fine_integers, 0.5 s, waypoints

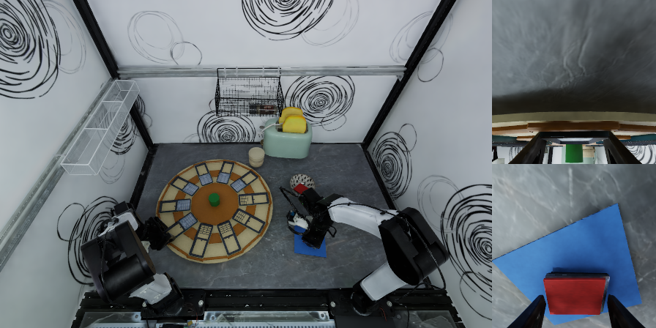R 218 -188 30, 0 0 -100, 84 -54 0, 63. L 230 369 40, 32 -36 -87, 75 66 0, 54. Camera -123 66 885, 64 0 -77, 0 -100 0
21768,-18797,2956,27567,15039,-67,6250,23043,36854,4008,10928,24288,-2812,5361

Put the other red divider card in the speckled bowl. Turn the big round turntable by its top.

21817,-18782,3479,27675,14854,-63,4600,23126,36896,3446,10948,24263,-2872,7462
